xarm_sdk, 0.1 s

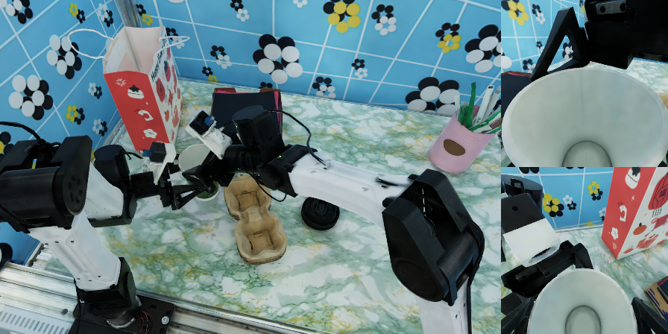R 301 223 167, 15 88 -44, 98 -17 -1, 94. L 295 233 115, 51 -86 -7, -86 -51 2, 79. Camera -107 7 728, 59 14 -80, 23 -97 -1
right.set_servo_cartesian([301.4, 222.6, 166.9, -179.3, -63.8, 79.3])
right.set_gripper_position(845)
left.set_servo_cartesian([295.0, 233.2, 114.7, 165.6, -85.6, -45.1])
left.set_gripper_position(709)

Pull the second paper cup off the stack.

right.set_servo_cartesian([301.5, 222.7, 167.1, -179.5, -63.8, 79.5])
right.set_gripper_position(799)
left.set_servo_cartesian([294.9, 233.1, 114.9, 165.8, -85.5, -45.2])
left.set_gripper_position(691)
